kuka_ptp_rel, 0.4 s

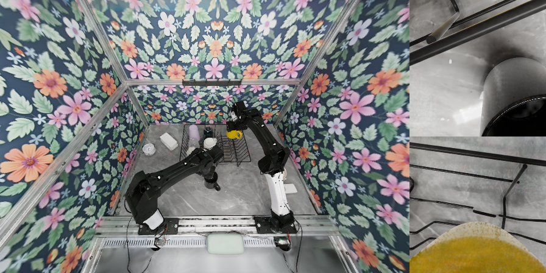R joints 19 138 148 -73 4 8, 535 -139 177, 46 8 -88, 17 -99 0, 83. L joints -49 97 79 -64 -7 -27, 241 61 118, 18 -2 -98, -37 -93 -5, 38. Camera -48 64 801, 63 0 -77, -1 -100 0

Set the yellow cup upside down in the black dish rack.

R: PTP_REL {A1 -0.11, A2 -0.29, A3 -0.77, A4 0.50, A5 -0.04, A6 -0.07}
R: GRIP(42.1)
L: PTP_REL {A1 -0.07, A2 0.16, A3 -1.81, A4 1.97, A5 -0.02, A6 -0.08}
L: GRIP(38.6)
